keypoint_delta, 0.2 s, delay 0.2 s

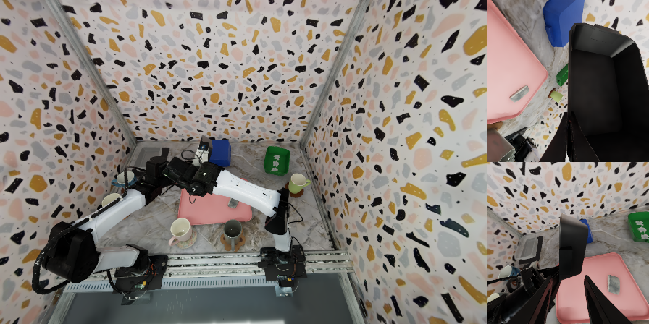R -145 564 452, -11 51 85, 97 25 -2, 46. L -190 669 497, 66 40 64, 1 -85 52, 4. Camera 891, 4 76 64, 100 -5 0

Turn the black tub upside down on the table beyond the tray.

R498515533485491498491503501 L500500500500503498500496503
